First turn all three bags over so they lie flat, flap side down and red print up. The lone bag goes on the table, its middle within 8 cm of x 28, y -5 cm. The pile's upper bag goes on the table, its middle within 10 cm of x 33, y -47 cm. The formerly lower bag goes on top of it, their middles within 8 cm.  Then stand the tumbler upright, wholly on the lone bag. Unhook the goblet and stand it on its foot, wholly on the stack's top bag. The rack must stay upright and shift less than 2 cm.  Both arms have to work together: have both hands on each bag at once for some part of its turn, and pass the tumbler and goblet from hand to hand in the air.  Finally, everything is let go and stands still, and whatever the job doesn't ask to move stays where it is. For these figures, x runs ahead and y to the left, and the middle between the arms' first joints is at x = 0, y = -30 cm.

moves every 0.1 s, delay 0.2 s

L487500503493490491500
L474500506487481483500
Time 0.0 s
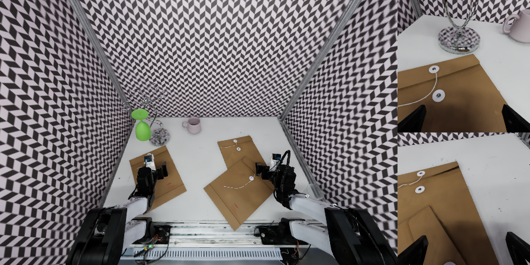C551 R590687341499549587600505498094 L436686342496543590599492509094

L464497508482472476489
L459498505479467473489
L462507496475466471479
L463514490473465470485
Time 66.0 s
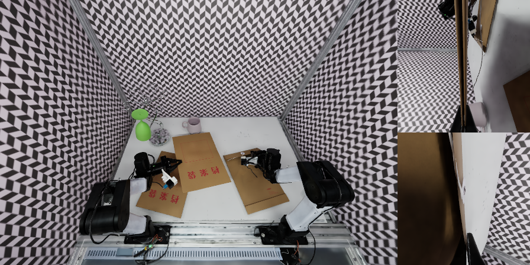C551 R579694365481552584488414550002 L474667335593512536491599491002

R500502498
R500502498
R500502498
R500502498
R500502498
R500494498
R500487498
R500481498
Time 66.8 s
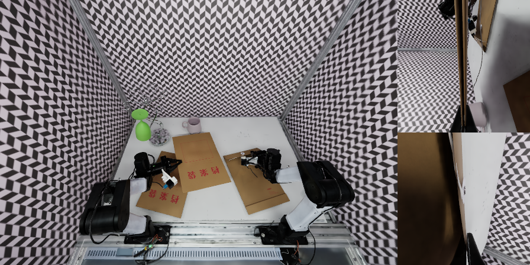C551 R579694365481552583488414550002 L474667335593512536491599491002

R500474500
R500471503
R500469505
R500475506
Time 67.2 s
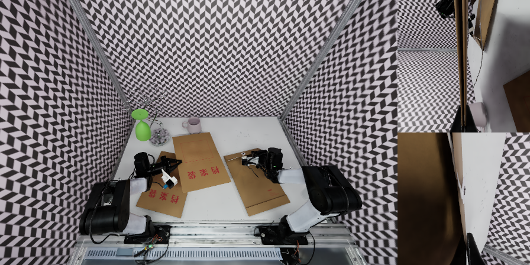C551 R579690363481554582488416553002 L474667335593512536491599491002

R500481506
R500487506
R500488507
R500486508504500500499
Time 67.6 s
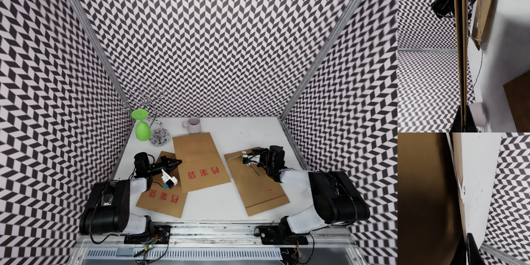C551 R579687362481555581488417554002 L474667335593512536491599491002

R500484509504500500499
R500485508504500500499
R500488506503500500499
R501494502
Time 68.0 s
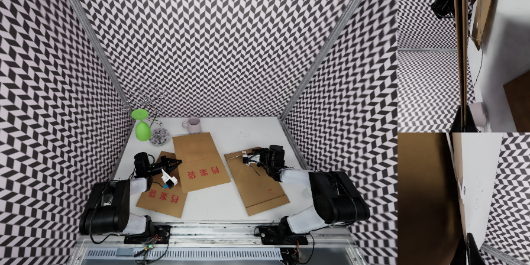C551 R579685364481554582488416552002 L474667335593512536491599491002

hold
hold
hold
hold
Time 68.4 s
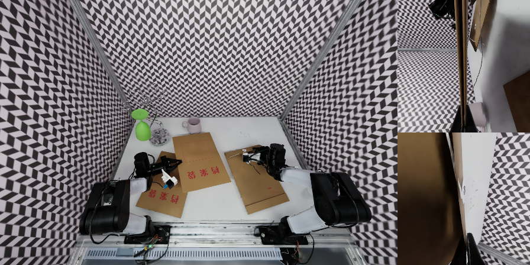C551 R579684365481553583488415551002 L474667335593512536491599491002

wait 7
R501479494503500500499
R503458487505500501499
R505441479507500502499
R506439474506500502499
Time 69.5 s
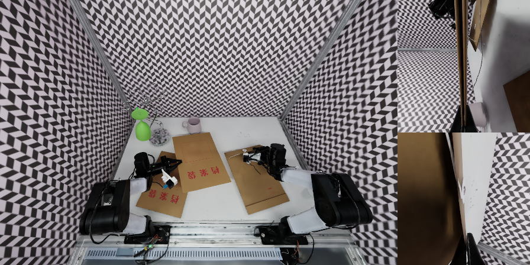C551 R580675363481548585489412547002 L474667335593512536491599491002

R505450469503499502499
R505458468500499502499
R506460465500499502499
R507459463500499502499
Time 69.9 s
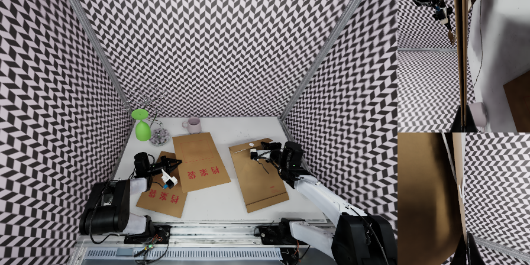C551 R582653354480538591491407536002 L474667335593512536491599491002

R507461459501499502499
R507463457501498503499
R507468455500498503499
R507472455500498503499
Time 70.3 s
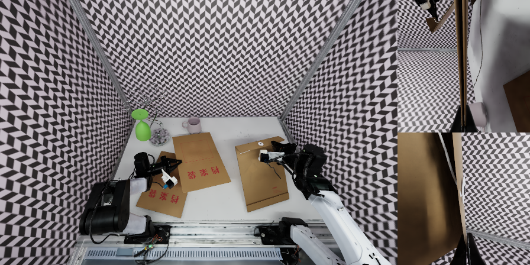C551 R586637343481530593492405529002 L474667335593512536491599491002

R505477456500497503499
R503481457499496503499
R499492472497496503499
R493500487496494503499
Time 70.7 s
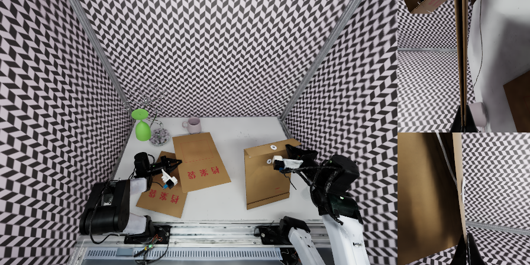C551 R591623327484522596494403522002 L474667335593512536491599491002

R492509498495494503499
R494509501496496502499
R497507502497498501499
R499507503497499501499
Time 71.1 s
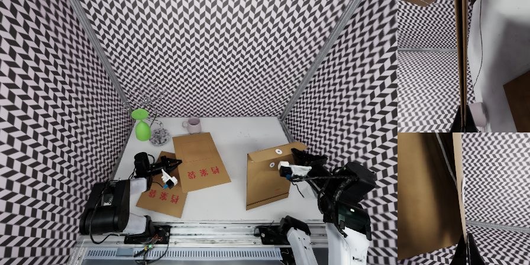C551 R589622324479523595494403522002 L474667335593512536491599491002

R500506503497500501499
R500505502
R500503502
hold
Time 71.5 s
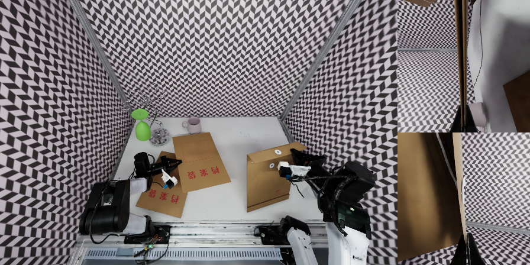C551 R589624325478525594494403524002 L474667335593512536491599491002

hold
hold
hold
hold
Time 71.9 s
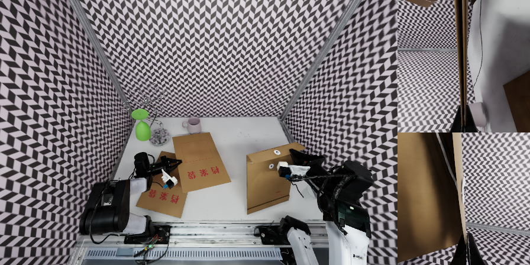C551 R589624325478526594495403525002 L474667335593512536491599491002

hold
hold
hold
hold
hold
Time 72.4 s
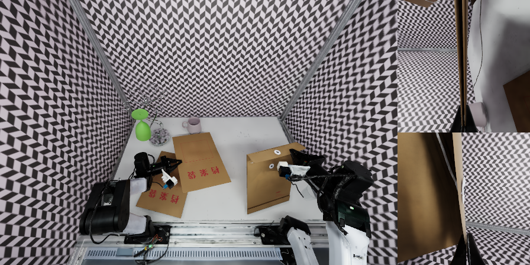C551 R590624325479526594495403525002 L474667335593512536491599491002

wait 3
L525505504499502503499
L550509508497504505499
L570513513497504506499
L572511521499500507499
L568510527502494506499
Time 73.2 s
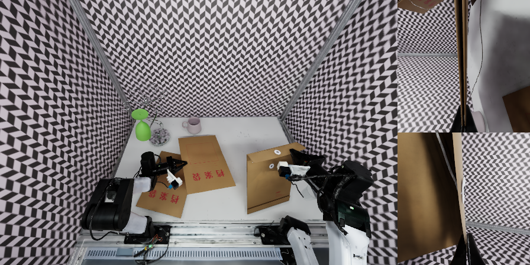C551 R590624325479526594495403525002 L488671333595517527486598488002

L568507529505491506499
L567505527506489504499
L567503525506488502499
L559501520505488499499
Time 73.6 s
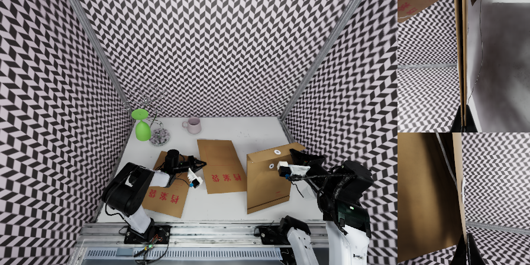C551 R590624325479526594495403525002 L512677336594525524477597487002

L551500516503489497499
L534507514503490495499
L523514514504492494499
L512521512505494495514
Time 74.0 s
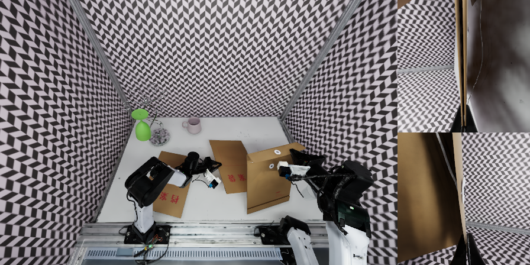C551 R590624325479526594495403525002 L530682337592527529476596488002

L508525509504496497506
L503519505501497502507
L502505505502498504500
L499499503500498507511
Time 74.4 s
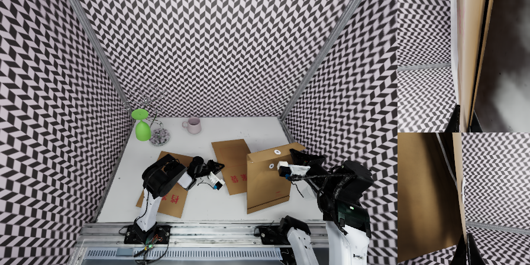C551 R590624325479526594495403525002 L532693339591527533476596488008

L494501501499499511508
L488502498498499512507
L484501496498499512500
L479502495498499512505
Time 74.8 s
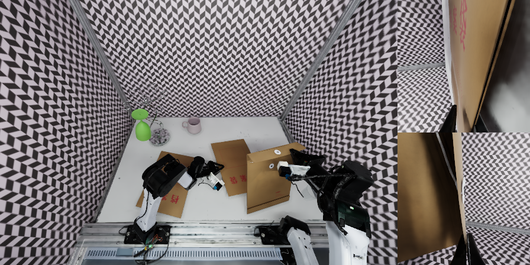C551 R590624325479526594495403525002 L531694339588535532468594485019

L476504493497499513500
L468491492493497507500
L463477490490494501500
L470467485484492493500
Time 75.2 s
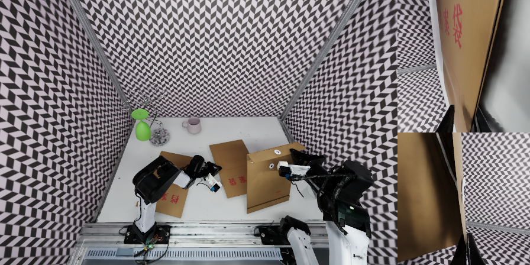C551 R590624325479526594495403525002 L525695336583546530458589481024

L483464481479490487500
L501469476471490482506
L512474473465488479506
L520475471461488477523
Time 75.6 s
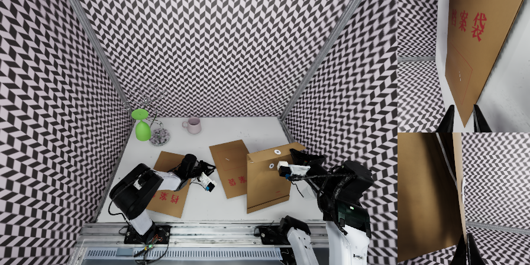C551 R590624325479526594495403525002 L517684332584544533468588464026

L523472470460488476521
L522468476460487475513
L521466479460486475500
L521466480459486476500
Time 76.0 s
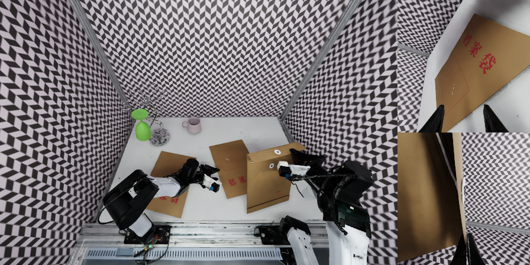C551 R590624325479526594495403525002 L524680321589539525489570430050

L520467480458487476500
L520467481458487476500
L520468481458488477500
L521468482458489477500
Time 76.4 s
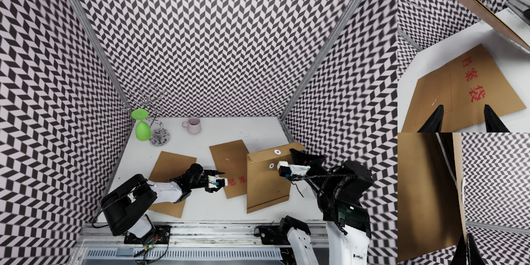C551 R590624325479525594495403525002 L530674313593531520508535407050

L521467483458489477500
L520468485459490478500
L520470487461490480500
L520472489462491481500
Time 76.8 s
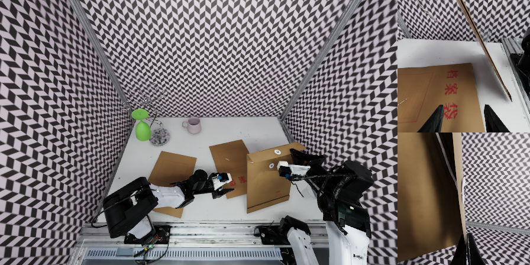C551 R590624325479525594495403525002 L538669304596523516520486403050

L521473491464491481500
L517476498475493485500
L511479504486494488500
L506480507495495491500
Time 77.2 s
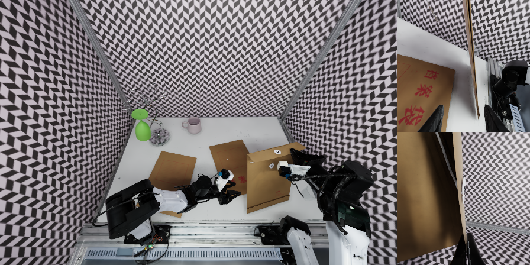C551 R590624325479525594495403525002 L542667299597519515522454414050

L505482507499496493500
L505483505501497494500
L505484505502498494500
L504485503503499495500
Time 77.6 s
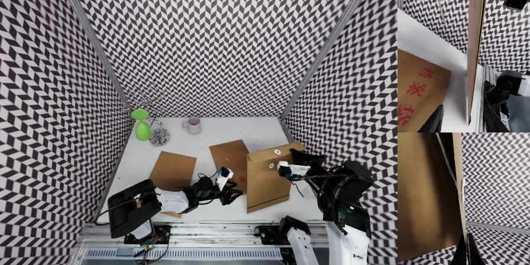C551 R590624325479525594495403525002 L543665300597517517524448418050

L503490502502500497500
L501496501
hold
hold
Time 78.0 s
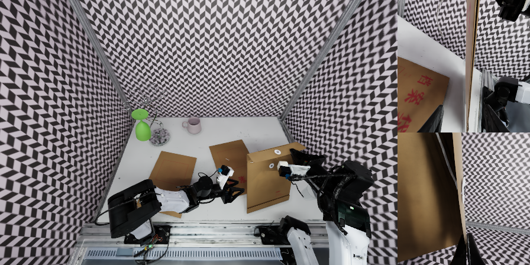C551 R590624325479525594495403525002 L544661301598512518522448417050

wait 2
L512500499502500500500
L524500498
L536501501502500501482
L540503505502499501482
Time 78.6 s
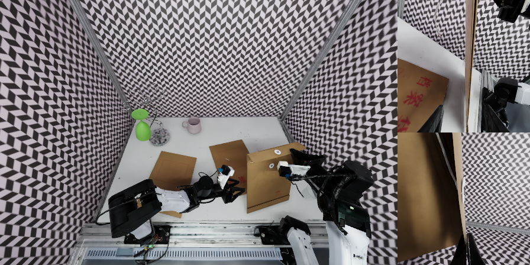C551 R590624325479525594495403525002 L547661301598511518521449417050

L526505507501498502474
L512509505500498503483
L500510501500499504475
L499509500500499503483
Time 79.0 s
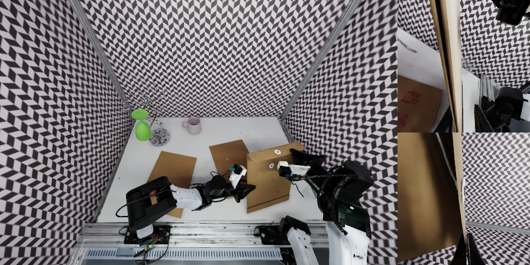C551 R590624325479525594495403525002 L557660302598509518520450416018

L500509500500500503495
L501506496501502502500
R491487498504500502499 L490493501505502504500
R481472497509500503499 L478481507510502505500
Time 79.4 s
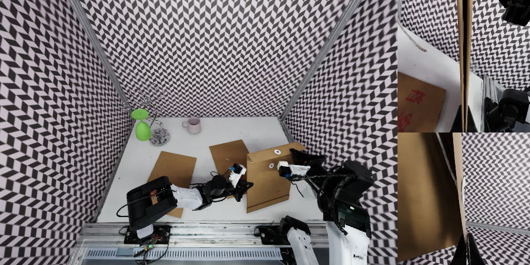C551 R589624325479525594495403525002 L557661303597510521523449417002

R473458496514500504499 L468468511515502506499
R470450494517501506499 L463461511517503506499
R481467495511501505499 L475474506512503505499
R493488497504502504499 L486492499506503505499
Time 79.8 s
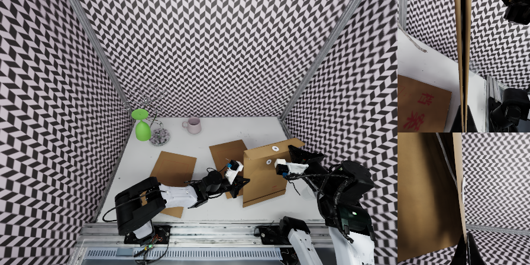C551 R582613325478512597495401512002 L550652307597510523525460412002

R500503499498501503499 L495505496501503505499
R501505499498501503499 L497505495500503504499
R501503499499501503499 L497505496500503503499
R501502499 L498504495500503503499
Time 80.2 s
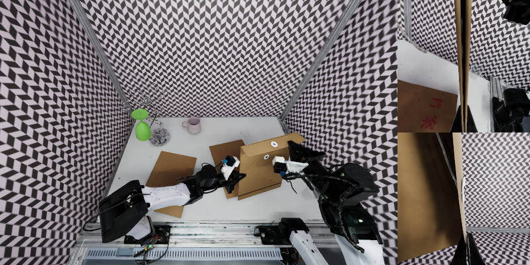C551 R580609324478508597496400508002 L547648309597510523525465410002

L498503495500503502499
L499502495
L499502496
L500502496
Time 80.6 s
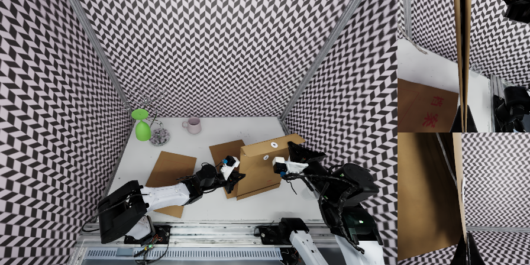C551 R580610324478509597498400509001 L546649309597512523525466409002

R500498501 L500501496
R500497500 L501501496
R500496500 L501500496
R499496500 L501500496
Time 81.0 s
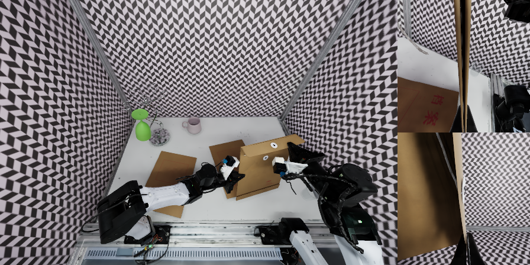C551 R580611324479510597498400510001 L546649309597513522525466409002

R499496501 L501500496
R500496501 L501500496
R500496501 L501500497
R500497501 L501500497
R500497500 L501500497
R500497500 L501500497
R500497500501500500515 L500500497
R500497500501500500515 L500501497
R500506500494500498516 L500501497
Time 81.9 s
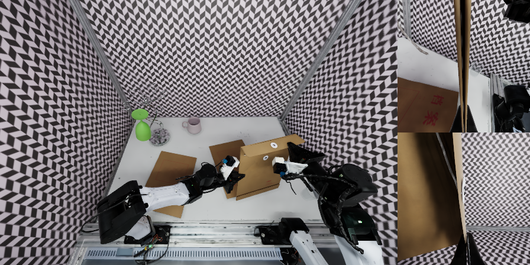C551 R580610324479509597499400509004 L546649309597513521525466409002

R501520500485500494505 L499498508500495500500
R501527500478500492506 L499498509500495500499
R501534501473499490500 L499498509500495500500
R500538502470499489505 L499497509500495499499
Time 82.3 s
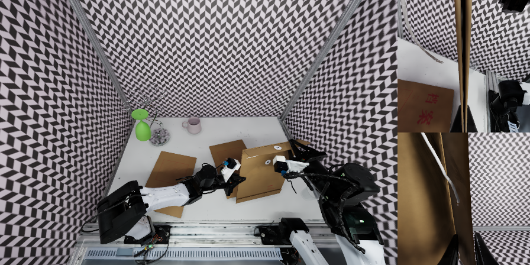C551 R580609324478512597501401512021 L546650306598513516520466408002

R500541501469499488500 L499496509500495499500
R500538501470500488500 L499495510500495499499
R502537500471500488500 L499494508500496498499
R504532496477501490500 L499493506501497498499
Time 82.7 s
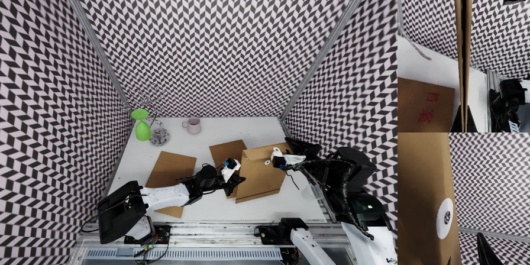C551 R578613328476533591496406533025 L546651306597515518522466409002

R506529492483501491500 L500492504501499497499
R506526488487501492500 L500492502502500497499
R506522488490500492500 L501491501502501497499
R505519489491500493500 L501492500502501497499
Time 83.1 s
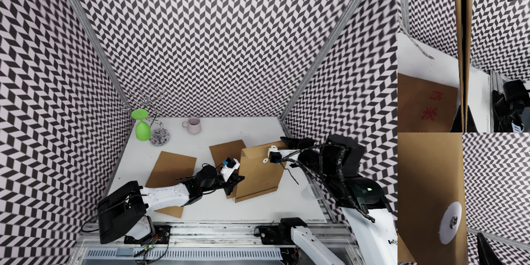C551 R578616330478545587494411544025 L546652307597516521525465410002

R505518489492500493500 L501492499502501497499
R504517491492500494500 L501492500502501497499
R503514492493500496500 L501494500
R502514493493500497500 L501494500
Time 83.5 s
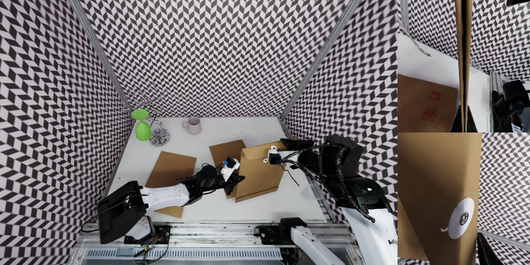C551 R578618329479547586490412546026 L546651307597515520525465410002

R501513493494500498500 L501494501
R500513495494500499500 L501494502
R500512496494500500500 L500494503
R500512497495500500500 L500494503502498498499
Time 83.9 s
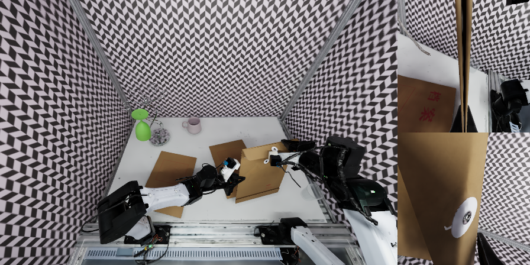C551 R579618328481548586488412546026 L546651306597515519523465409002

R499510497495500500500 L500493503502498498499
R499509498496500501500 L500492503502498498499
R499508498497500501500 L500492503502499498499
R499507499497499501500 L500492503502499498499
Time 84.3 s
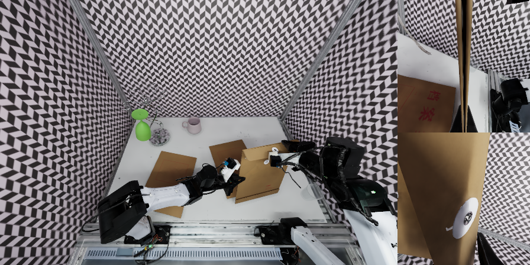C551 R579618328482549585488413547026 L546652306597516518523465409002

R499507499497499501500 L500492503502499498499
R499507499497499501500 L500492503501499498499
R499506499 L500492502501499498499
R498506499 L500492502
R497506499 L500492502
R497506499 L500492502501499497499
R498505499 L500492502501499497499
R498504499 L500492502501499497499
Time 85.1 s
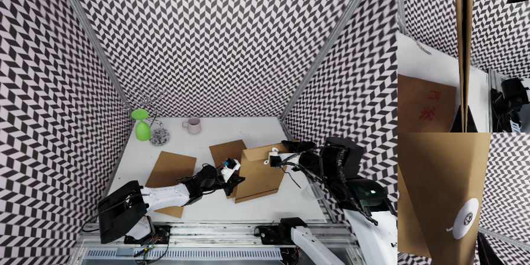C551 R580619328482550585488413548026 L546652306597516518523465409002

R498504499 L501492502501499497499
R499504499 L501491502501499497499
R499504499 L500492502501499497499
R499503499 L500492502501499497499
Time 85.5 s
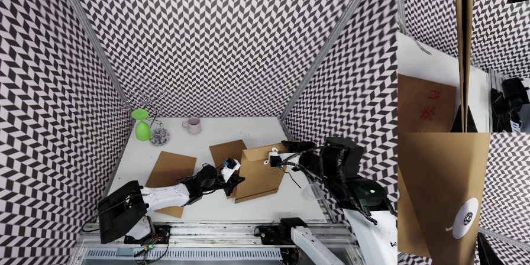C551 R580619328482550585488414549026 L546652306597517519523465409002

R499503499 L501491502501499497499
R499502499 L501491502501499497499
R499502499 L501491502502499497499
R499502498 L501491502502499497499
R499502498 L501491502502499497499
R499502498 L501491501502499497499
R499502498 L501491502502499497499
R499502498 L501491501502499497499
R499501498 L501491501502499497499
R499501497499500500514 L501491502502500497499
R499500496499500500514 L501491502502500497499
R500497494500500500520 L501491501501500497499
R500492493502500500512 L501492500501501497499
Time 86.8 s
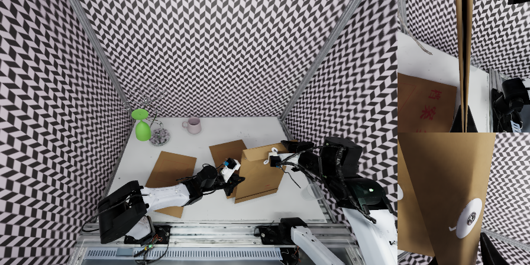C551 R580621327482552583488415551040 L546652307597517520524465409002

R501489490502500500516 L500492500501501497499
R502485487503500500510 L500493499501501497499
R502484489504500500505 L501493499501501497499
R502484492505500500500 L501495500
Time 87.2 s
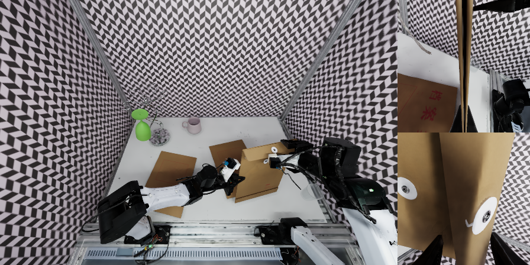C551 R580622325481554582489416553062 L546651307597516520524466409002

R501486495505500499500 L500496501
R501487496505500499500 L500497502
R501487496505500499500 L500497502
R501487496505500499500 L500497502
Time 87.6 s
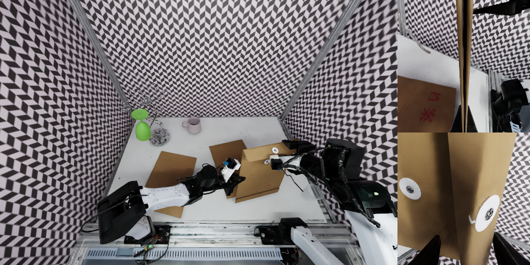C551 R580621325481554582489416553063 L546651306597515519523466409002

R501488497504500499500 L500497502
R501490498503500499500 L500499502
R501494500 L499501503
R501496501 L499503503
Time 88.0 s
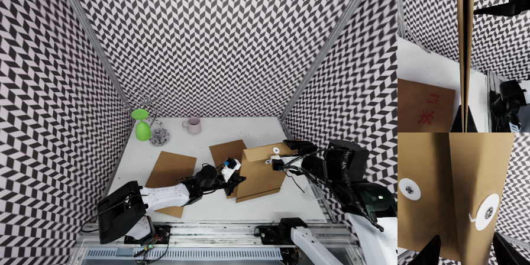C551 R580619323481552583489415551063 L547649306598513518521466408002

R501497501 L499504503
R501498501 L499504503
R501498501 L499504503
R501498501 L499504502
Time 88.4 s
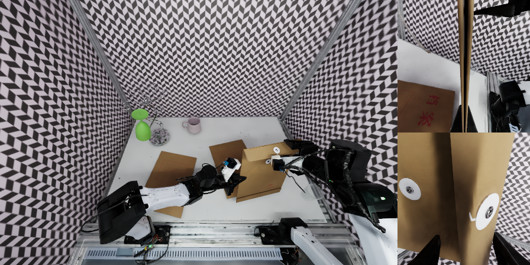C551 R580618323481552583488415551063 L547649306598512518521467408002

R501498501 L499504502
R501498501 L499504502
L499504502
L499504502
L499504502
L499504502
R502496496505500501500 L499504502
R502494491509500502500 L499504502
R502495488512500503500 L499504502
R503495485513500503500 L499504502
R502498486514500503494 L498505504498498502499
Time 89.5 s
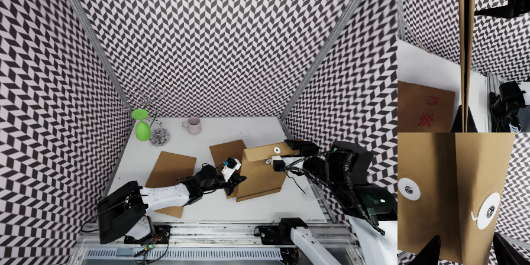C551 R581617321481545587489411544063 L547648305598511517520468407002

R500500488514499503494 L498506506497497502499
R499498491516499503492 L499509500498500504499
R502484498521500503495 L504523479498510509499
R502478505522500503500 L507534471497513512499
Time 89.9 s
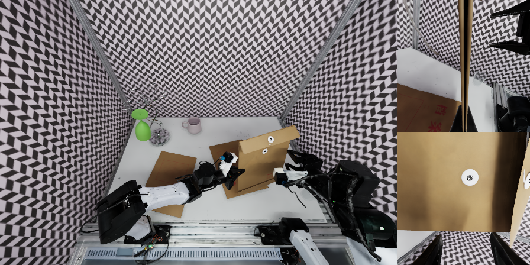C551 R581625314479543588491410542055 L544641315595502532531466411002

R501476511521500502500 L507534472496513512499
R499478516518500500500 L505533475496512511499
R499480518517500500500 L502531482496510510499
R500479520517502500500 L500526488497507509499
